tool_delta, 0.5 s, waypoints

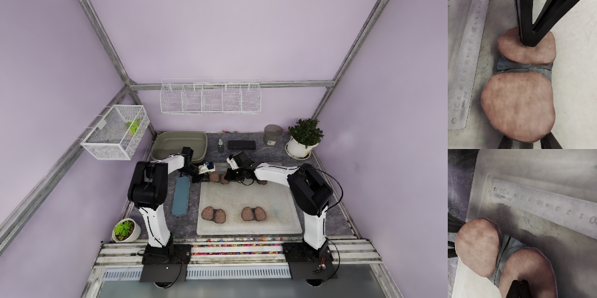R 10 756 406, -61 77 19, 79 55 27, 0. L -96 760 405, 67 75 0, 6 -6 -100, 23. Camera 795, 0 77 63, 100 1 0

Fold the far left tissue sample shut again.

R494510504496498502500 L580503494502505503499
